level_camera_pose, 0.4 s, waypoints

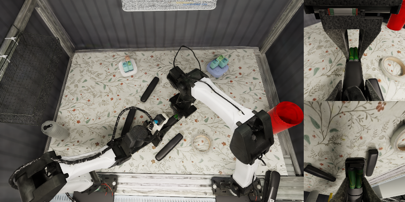R 68 745 280, -18 97 -15, 63 0 -77, 20. L 12 741 234, 72 39 57, 62 0 -79, 33. Camera 868, -6 90 43, 100 6 0
R517686320482597485563500423020 L503685308572539557562500421033

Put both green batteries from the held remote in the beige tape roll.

R517684320481597484563500423000 L503687308572541556562500421000
